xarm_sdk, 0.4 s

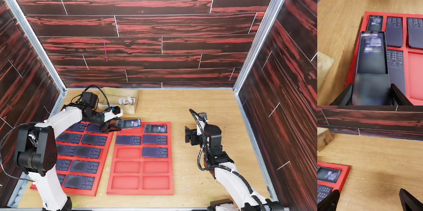R 348 -247 157, 89 15 -42, 17 -99 0, 88. L 398 132 110, 14 -72 -68, -99 -15 -5, 53. Camera -109 -79 879, 63 1 -77, 0 -100 -1
right.set_servo_cartesian([347.6, -246.9, 157.4, -179.8, -65.2, 9.4])
right.set_gripper_position(839)
left.set_servo_cartesian([398.3, 131.9, 109.9, -176.2, -47.3, -84.0])
left.set_gripper_position(509)

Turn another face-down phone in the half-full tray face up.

right.set_servo_cartesian([347.7, -246.9, 157.6, -186.8, -65.7, 17.2])
right.set_gripper_position(850)
left.set_servo_cartesian([312.2, 61.1, 163.2, -224.5, -54.6, -26.5])
left.set_gripper_position(118)
